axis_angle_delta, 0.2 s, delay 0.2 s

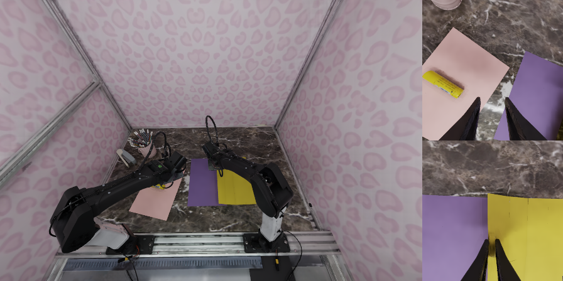R 373 -101 65, 42 -4 -91, 4 -100 6, 8. L 301 135 102, 46 8 -88, 36 -93 11, 39. Camera -47 -60 802, 64 0 -77, -1 -100 0

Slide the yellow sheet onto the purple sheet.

right position: -0.6 4.9 -0.2; rotation: -0.09 0.31 -0.95 2.1; gripper: 0.1
left position: -0.9 2.7 0.0; rotation: -0.43 0.60 0.68 14.7; gripper: 4.4
